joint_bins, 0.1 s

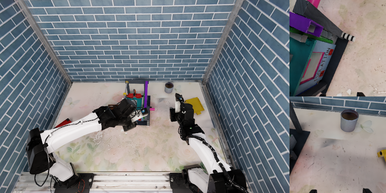R joints 9 62 34 -1 1 -2, 351 -258 176, 87 11 -48, 14 -99 3, 50. L joints -54 93 80 -44 -8 21, 266 -15 186, 43 -35 -83, -88 -36 -31, 34. Camera -120 -86 875, 63 1 -78, 0 -100 -2

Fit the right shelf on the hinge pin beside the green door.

123 131 129 129 126 124 135 124 131 125 132 123 121 91
